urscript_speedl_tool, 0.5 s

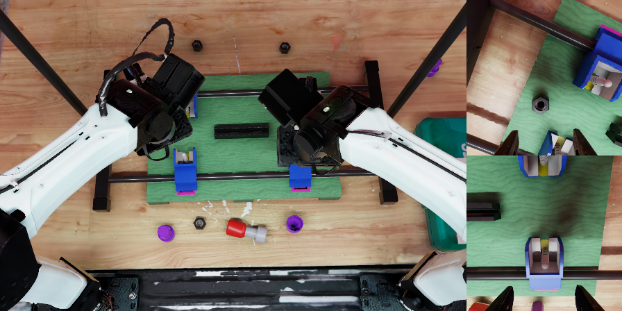R 105 743 254, -1 99 16, 100 1 0, 57. L -158 748 302, -12 95 30, 90 -2 43, 46. Camera 846, -3 95 32, 100 3 0

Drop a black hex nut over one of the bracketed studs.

speedl(in_tool([0.000, 0.000, 0.000, 0.00, 0.00, 0.00]), a=5) # right
rq_move(100) # right
speedl(in_tool([-0.002, -0.002, 0.000, -0.01, 0.00, 0.00]), a=5) # left
rq_move(130) # left
